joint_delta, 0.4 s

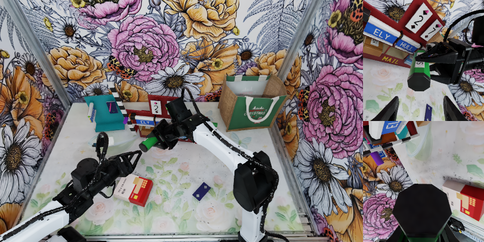R joints 34 107 95 -38 -33 78, 346 49 206, 14 75 -65, -45 -53 -71, 38. L joints -33 52 25 17 6 -44, 272 105 221, 76 -63 -17, -36 -62 70, 59. Camera -135 -58 885, 65 -1 -76, -1 -100 1

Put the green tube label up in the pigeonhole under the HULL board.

R501495498499503502489 L500500500500500500499
